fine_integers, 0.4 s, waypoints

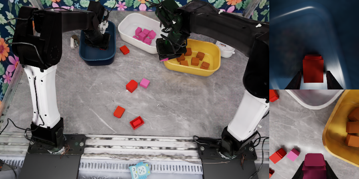R 331 -87 117, 18 13 -98, 20 -98 -9, 31. L 466 195 22, 33 -7 -94, -23 -97 0, 46. Camera -133 20 693, 48 2 -88, 3 -100 0
33140,-8667,11747,-30020,-2889,-2921,3077,46573,19541,2164,30419,-3486,5239,4613

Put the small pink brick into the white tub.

49232,-5341,11549,-26937,-9852,-6068,1930,46602,19535,2172,30414,-3486,5261,4728
